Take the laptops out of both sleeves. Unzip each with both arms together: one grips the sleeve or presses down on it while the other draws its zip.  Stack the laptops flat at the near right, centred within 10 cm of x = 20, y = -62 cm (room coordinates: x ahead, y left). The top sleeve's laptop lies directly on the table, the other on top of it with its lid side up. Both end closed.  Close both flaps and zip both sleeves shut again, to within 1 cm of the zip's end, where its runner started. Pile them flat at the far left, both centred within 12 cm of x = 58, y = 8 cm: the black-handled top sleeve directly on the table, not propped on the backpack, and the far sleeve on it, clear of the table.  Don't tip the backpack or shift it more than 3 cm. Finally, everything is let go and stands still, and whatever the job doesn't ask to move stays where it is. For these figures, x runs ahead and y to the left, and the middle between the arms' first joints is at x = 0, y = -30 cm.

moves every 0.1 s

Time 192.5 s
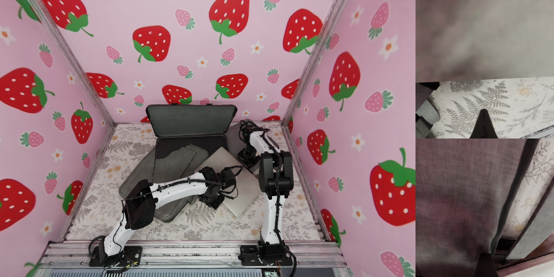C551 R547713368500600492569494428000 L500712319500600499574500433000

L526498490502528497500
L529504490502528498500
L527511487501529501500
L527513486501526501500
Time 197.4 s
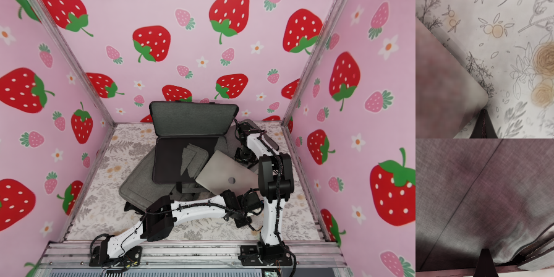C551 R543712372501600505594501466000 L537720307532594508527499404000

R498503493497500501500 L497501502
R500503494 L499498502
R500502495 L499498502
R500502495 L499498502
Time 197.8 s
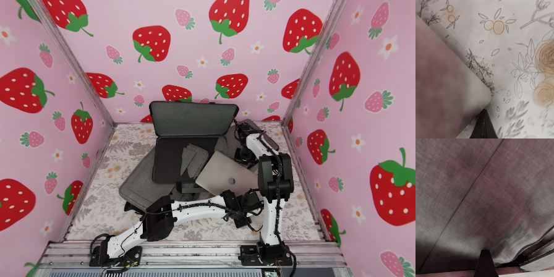C551 R542712371500600505594501466000 L537720307531595508527499404000

R501502496 L500498502
R501502496 L500498502
R501501496 L500498502
R501501497 L501498502
R501501497 L501498502
R501501497 L501498502
R502501497 L501498502
R502501497 L501498502
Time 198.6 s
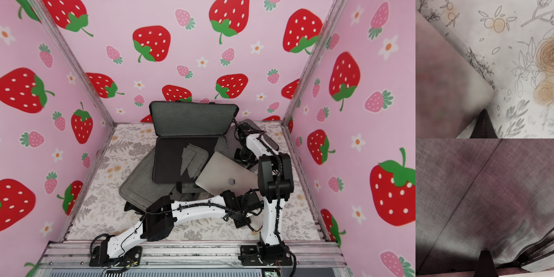C551 R542712371500600504594502466000 L536720307530595508527500404000

R502500497 L501498502
R501500498 L502498502
R501500498 L502498502
L502498502
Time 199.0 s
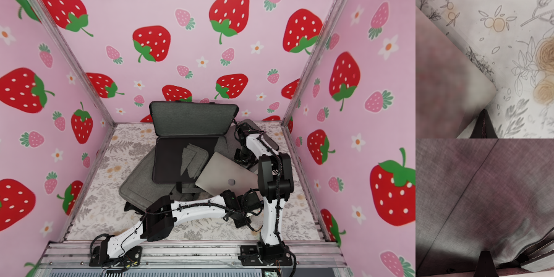C551 R542712370500600503594501466000 L536720306530595508527499404000

L502499502
L502499502
L501499502
L501499502
L498500503501499500500
L494500504501499501500
L503499504502500499500
L503499504
L503499504
L502500504
L501501503
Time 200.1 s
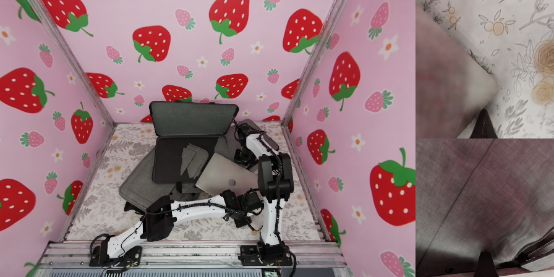C551 R542713370500600503594501466000 L537719307531595508527500404000

L501501503
L501501503
L501501503
L501501503
L501501503
L501501503
L501501502
L500501502
L499501502
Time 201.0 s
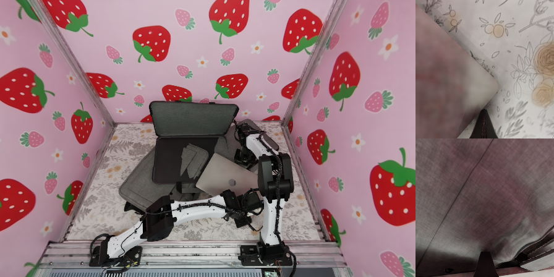C551 R542713370500600503594501466000 L537719307532594509527500404000

L499502502
L489490501500499500500
L480479500500498501500
L472468499
R515497501501503500500 L464459500496492504500
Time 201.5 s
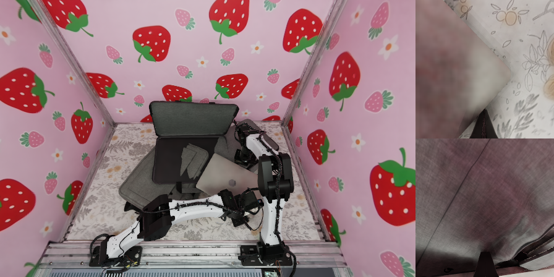C551 R542713369500600502594500466000 L532719309529595512530503405000

R530495502501505500500 L461455499493488505500
R532494502502505500500 L465459496492488505500
R538493499504507500500 L460465494490486507500
R537492501508507500500 L457470487487487509500
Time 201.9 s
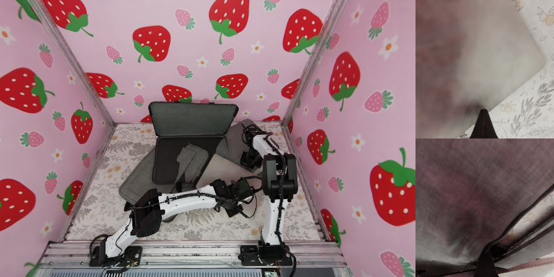C551 R551715363499600493591498459000 L524711317524596517544505410000

R537491502510507498500 L460473481486488509500
R529489510513505498500 L458471485485487509500
R521489518516502498500 L456468489485486508500
R516490523517500498500 L460468488486487507500
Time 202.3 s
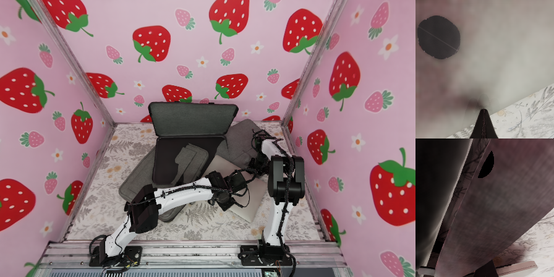C551 R559717355498599488588496453000 L513708323513598514558505419000

R514495524517499497500 L458469489486487507500
R513499525517499497500 L458471489485486507500
R513498527518500497500 L462474486486488506500
R511493531518500497500 L461475489486487505500
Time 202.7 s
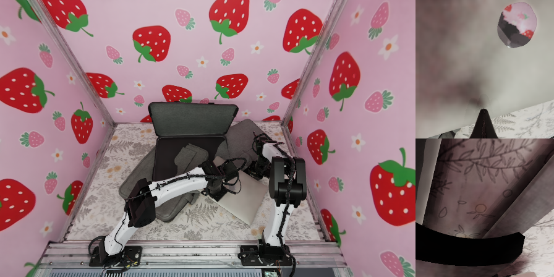C551 R559720353498599489589497454000 L503706330504599511570505429000

R511492531517500497500 L460476490487487503500
R511492531516500497500 L461476490488488502500
R511492531515500497500 L460478493489488500500
R511492531515500497500 L462482494489489500500
